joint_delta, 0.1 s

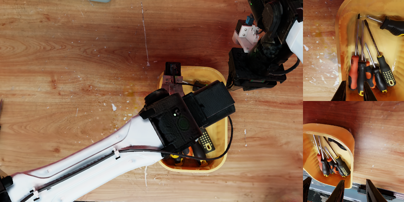R joints 15 117 99 -86 -15 8, 316 -189 114, -28 19 -94, 3 -98 -21, 32. L joints -58 117 98 -65 -7 -58, 236 -42 102, 17 -3 -99, -2 -100 2, 26. Camera 157 0 763, 18 0 -98, 4 -100 1

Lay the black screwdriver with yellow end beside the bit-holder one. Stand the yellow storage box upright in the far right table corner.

L484538537481487476499
